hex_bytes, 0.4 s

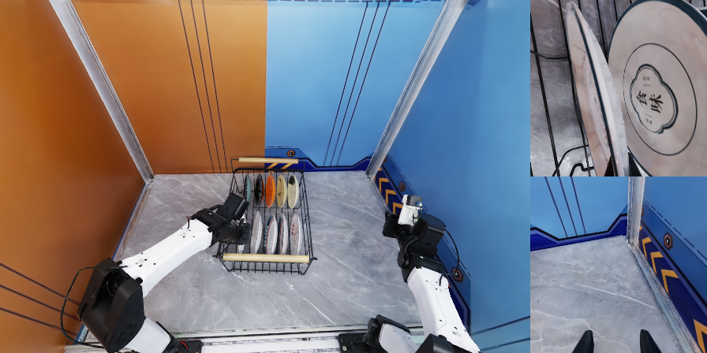R 444 629 446, 18 36 92, 98 2 -20, 31. L -67 705 405, 25 89 37, 97 -19 -18, 6. Camera 852, 1 71 70, 100 -1 0

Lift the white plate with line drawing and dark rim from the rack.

A7083066F87278C8A7AC980A73778E651846740FB7
